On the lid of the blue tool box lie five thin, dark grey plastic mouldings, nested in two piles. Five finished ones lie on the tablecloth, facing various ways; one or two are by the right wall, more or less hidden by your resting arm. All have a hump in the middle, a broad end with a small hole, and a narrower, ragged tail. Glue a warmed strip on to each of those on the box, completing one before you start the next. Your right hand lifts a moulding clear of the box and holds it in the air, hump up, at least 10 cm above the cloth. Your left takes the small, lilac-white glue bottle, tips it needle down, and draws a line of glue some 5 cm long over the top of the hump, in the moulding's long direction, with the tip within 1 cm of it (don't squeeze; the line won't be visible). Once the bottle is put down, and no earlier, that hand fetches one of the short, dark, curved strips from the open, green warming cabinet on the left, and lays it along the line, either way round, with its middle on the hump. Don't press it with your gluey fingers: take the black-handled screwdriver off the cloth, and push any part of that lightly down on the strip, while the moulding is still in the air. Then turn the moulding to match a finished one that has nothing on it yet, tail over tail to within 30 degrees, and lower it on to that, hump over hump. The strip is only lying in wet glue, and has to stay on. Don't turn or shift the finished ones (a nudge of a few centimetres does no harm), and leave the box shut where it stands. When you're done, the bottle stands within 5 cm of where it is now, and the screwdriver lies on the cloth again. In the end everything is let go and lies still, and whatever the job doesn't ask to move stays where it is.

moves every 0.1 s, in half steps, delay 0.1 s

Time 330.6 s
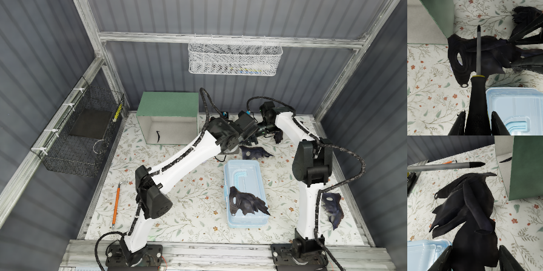C552 R536682383412547493505524597046 L520662360499583555600501501024

L512524498492506501490
L512524498492506501490
L512524498492506501490
L512522498492504501490
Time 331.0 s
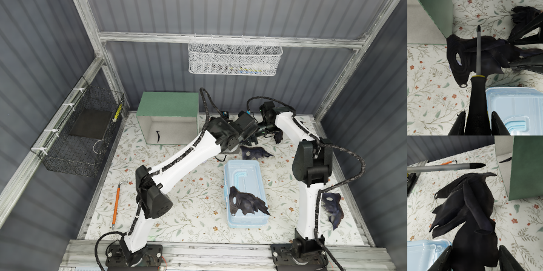C552 R536682383412547493505524597046 L520662360500584555600501500024

L508520499494502500490
L506512500
hold
L500496500
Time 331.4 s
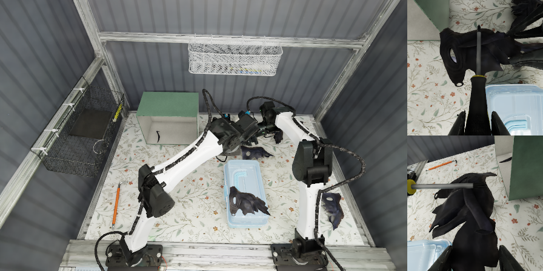C552 R536682383412547493505524597046 L521665360500586551600501498024

L500496500
L500496500
L501496502
L501496502
L500496500
L500496500
L500496500
L498496501
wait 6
L503502503504500499490
L506508506505500496490
L504512505
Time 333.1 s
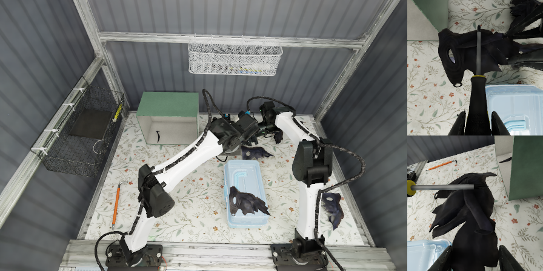C552 R536682383412547493505524597046 L522666360501586552600500498024

L500508500504500499490
L494500496502500499490
L489504491499500503490
L489504491
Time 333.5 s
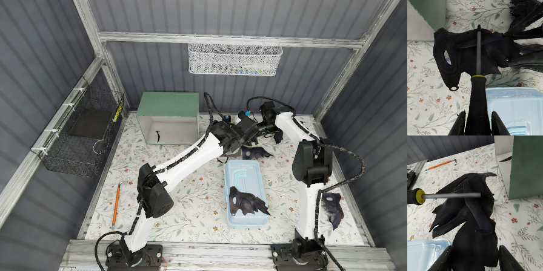C552 R536682383412548493505524597046 L523668361501585553600500498024

L489502491
L489502491
L489502491
L489502491
L489502491
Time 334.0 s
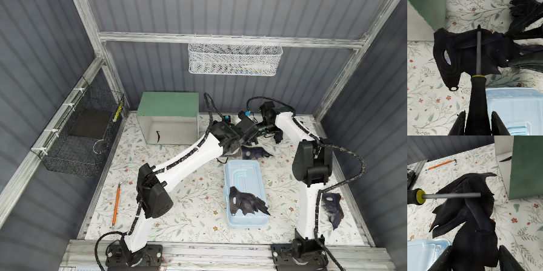C552 R536682383412548493505524597046 L523668361501585553600499498024

L489502491
L491502490
L491502492
L494504494
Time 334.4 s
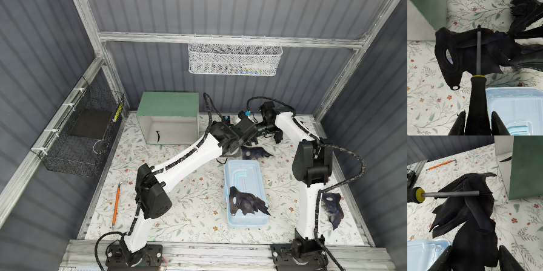C552 R536682383412548493505524597046 L522668361501585553600500499024

L496504495
L497504497
L499504496
L499504496
L499504496
L499504496
L499502496
L499504498
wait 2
L493494492495502504506
